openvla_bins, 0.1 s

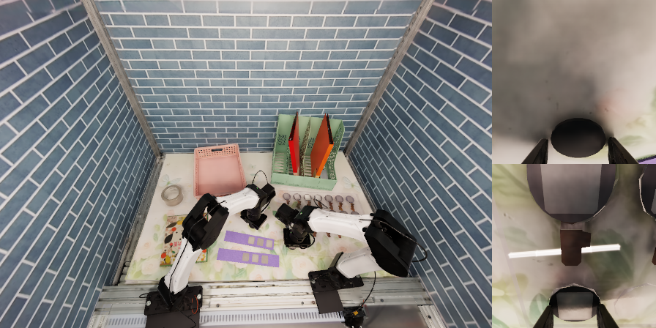R 201 345 857, 0 67 74, 100 3 -2, 35. L 31 278 925, -3 67 74, 78 48 -40, 48. Camera 891, 1 -66 -75

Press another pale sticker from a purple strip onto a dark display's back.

125 123 121 127 129 129 100 128 125 124 128 128 128 135
